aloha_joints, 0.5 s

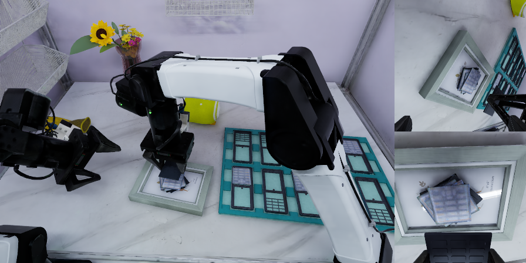R joints 59 126 113 -78 0 71, 223 55 98, -2 -2 -100, -22 -98 2, 47. L joints -1 49 32 -42 33 -45, 209 206 125, 42 -56 -72, 40 -60 70, 85. Camera -148 -32 558, 73 5 -68, 5 -100 -2
[-0.021, 0.853, 0.564, -0.732, 0.568, -0.790, 0.89, 1.024, 2.193, 1.973, -1.366, 0.007, 1.239, 0.49]

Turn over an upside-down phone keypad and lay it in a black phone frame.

[-0.021, 0.853, 0.564, -0.732, 0.568, -0.790, 0.89, 1.031, 2.187, 2.015, -1.381, 0.011, 1.248, 0.46]
